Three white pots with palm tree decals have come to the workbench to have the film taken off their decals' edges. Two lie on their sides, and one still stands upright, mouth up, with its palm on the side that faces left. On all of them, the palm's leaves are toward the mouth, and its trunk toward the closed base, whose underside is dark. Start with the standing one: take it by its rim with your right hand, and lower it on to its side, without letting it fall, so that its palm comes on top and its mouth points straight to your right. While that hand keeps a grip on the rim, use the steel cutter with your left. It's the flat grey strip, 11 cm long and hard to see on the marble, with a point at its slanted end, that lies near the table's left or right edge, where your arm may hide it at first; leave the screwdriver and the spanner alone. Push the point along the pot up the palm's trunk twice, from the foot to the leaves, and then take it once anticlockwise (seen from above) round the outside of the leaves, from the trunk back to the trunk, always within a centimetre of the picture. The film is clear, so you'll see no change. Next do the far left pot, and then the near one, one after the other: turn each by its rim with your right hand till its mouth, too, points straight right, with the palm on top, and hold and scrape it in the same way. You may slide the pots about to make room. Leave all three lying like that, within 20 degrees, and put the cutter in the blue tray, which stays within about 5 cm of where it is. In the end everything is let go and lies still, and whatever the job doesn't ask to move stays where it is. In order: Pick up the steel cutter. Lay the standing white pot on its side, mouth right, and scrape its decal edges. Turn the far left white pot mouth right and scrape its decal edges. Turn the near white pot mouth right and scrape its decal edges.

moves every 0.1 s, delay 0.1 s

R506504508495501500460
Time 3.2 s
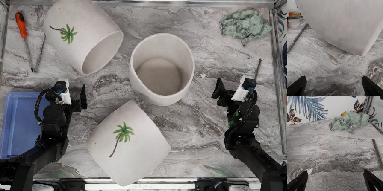C581 R588708298510540591598511484093 L439714295505543590600505493093

R512508517491502499460
R521511527485503499461
R527515531480504499481
R521517520481502499490
R521521513478502500500
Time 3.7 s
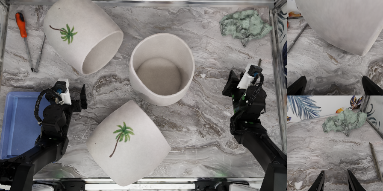C581 R595708307514550586597509479036 L439714295505543590600505493093

R523526509474502501500
R530523511471503502500
R533519507470503502500
R531518497468502504500
R529519488467502505500
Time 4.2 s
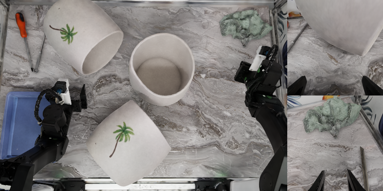C581 R609711317518572567596503471036 L439714295505543590600505493093

R525518481467501507500
R520516475470501507500
R513514474473500507500
R508512474477500507500
R505510477481499506500
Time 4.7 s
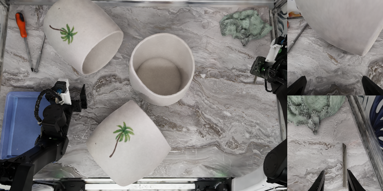C581 R618712314516588545594500467036 L439714295505543590600505493093

R503508480484500505500
R503506483487500505500
R504504486488500504500
R505503487489500504500
R506503487489500504500
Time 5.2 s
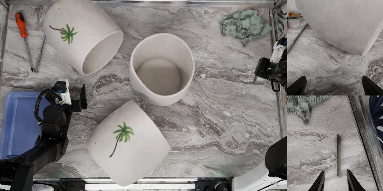C581 R621712310512594532594500466036 L439714295505543590600505493093

R503504489491499503500
R500506491493499503500
R498506492495499502500
R499505495496499502500
R499505496497499501500
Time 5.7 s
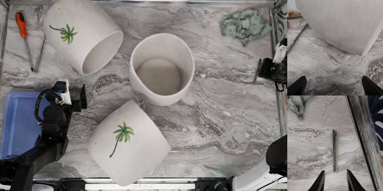C581 R622711308510596526594500465036 L439714295505543590600505493093

R499505497497499501500
R500504498
R500502499
hold
hold
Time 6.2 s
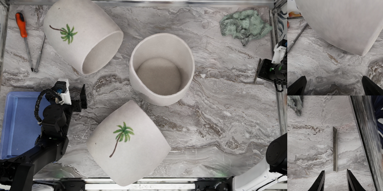C581 R622713307509597524594500466036 L439714295505543590600505493093

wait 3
R500510500
R500519500
R499525499
R499525498
R499523498
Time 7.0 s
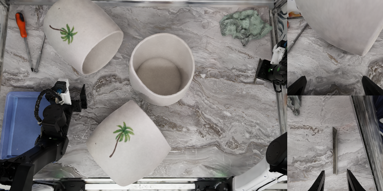C581 R622717307509597524594500466036 L439714295505543590600505493093

R500519500
R500518500
R499518499
R499515498
R499515497
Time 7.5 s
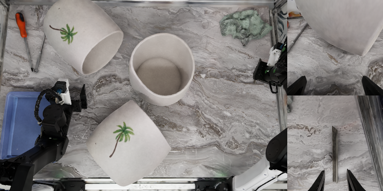C581 R622721307509597525594500466036 L439714295505543590600505493093

R499515498
R499515497
R498515496
R498513496
R498511497
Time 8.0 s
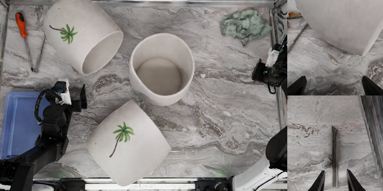C581 R622723307509596525594500466036 L439714295505543590600505493093

R498510497
R498510496
R498509496
R498509495
R498508496499500501490
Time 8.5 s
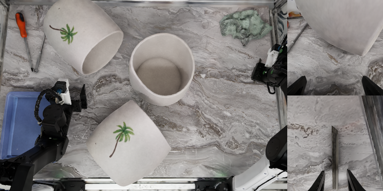C581 R622724307509596525594500466036 L439714295505543590600505493093

R499504498499500501490
R500503499499500500495
R500503498
R500502498
R500502498
R500502498499500500473
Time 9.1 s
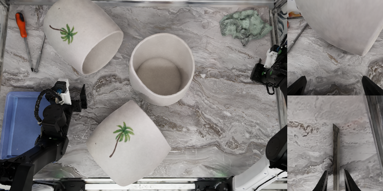C581 R621725307508596525594500467027 L439714295505543590600505493093

R500502498499500500473
R500502498499500500490
R500502498499500500491
R500502498499500500491
R500502498
R500502498
R500502498
R500502498
R500502498
R500502498
R500502498
R500502498
R500502498
R500502498
R500502498
R500502498
R500502498
R500495498 L503492500503503501462
R500487498 L506485500506505502462
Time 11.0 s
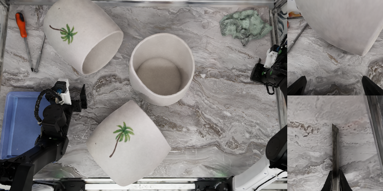C581 R621725307508596525594501467010 L439714295505543590600505492075

R500472497 L511474501511509503480
R500457498 L516463501515512504500
R490451500502501503490 L520457501518515506500
R480449504505501505490 L522455500519516506500
R469446506508501508490 L522460499518516506500
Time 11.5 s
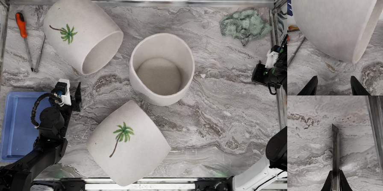C581 R620722304506598518594501466010 L442706296512532594598510484056

R461440509511502511490 L522465498516515506500
R457436513514502512490 L521469498514513506500
R456435513515502513490 L521469497514513506500
R457436512514503513490 L521468497515513506500
R457439510513503514490 L521468498515512506500
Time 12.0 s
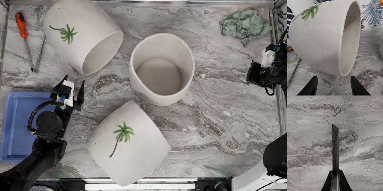C581 R606712303493598520593514465010 L449695296525517595594520471056

R456439509512503514490 L522468498515512506500
R455438508512503515490 L522466498516512505500
R455438507513503515490 L521464499516512505500
R455437506513502515490 L522463500517512505500
R454437504512502515490 L523462499517513505500
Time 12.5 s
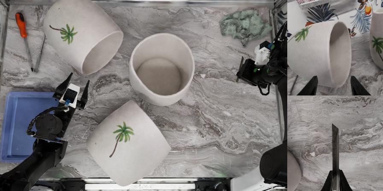C581 R593703303480595523589528464010 L454689296535509593589529464056

R455439503511502515490 L523464498517512505500
R454438502511502516490 L523466497516512505500
R454437501511501516490 L524466497516512506500
R454437500511501516490 L523468497516512506500
R453436499510500517490 L523468496516512506500
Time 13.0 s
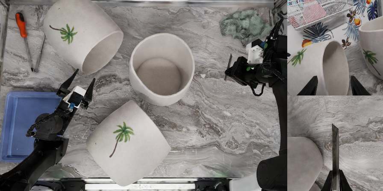C581 R578693301466591525583541463010 L461680296546498589582540458056

R453436497510500517490 L523470495516512506500
R454437496509500517490 L523472495515511505500
R454437494509499517490 L523474495515511505500
R453437493508499518490 L524476495515511506500
R454437492508498518490 L523479495514511506500
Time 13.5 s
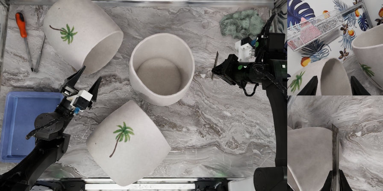C581 R563683300452584525576554464010 L469670295557487581574552456056

R454437490507498518490 L523480494514511506500
R453436488507497518490 L523480494514511506500
R454437487507497518490 L523481494513511506500
R454437485507496519490 L523482494513511506500
R454436483506495519490 L523484493513511506500
